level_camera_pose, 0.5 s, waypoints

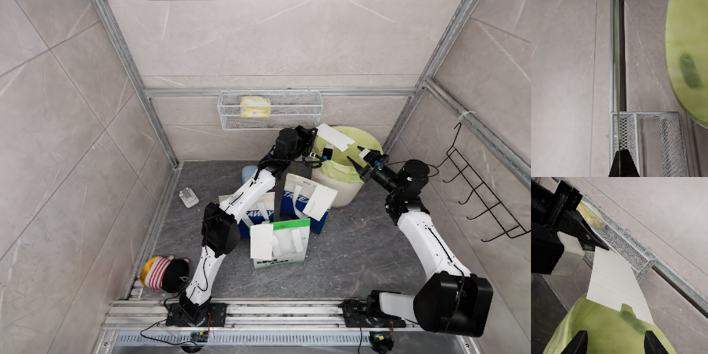R 302 504 532, -57 -6 82, 67 -61 43, 44. L 179 494 645, 66 -3 75, 1 100 3, 0. Camera 887, 0 76 65, 100 1 0
R575626383443494582567439543044 L545623411566497575501600503000

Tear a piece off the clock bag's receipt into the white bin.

R575626383442493581539410520041 L545623411566498575501600502000
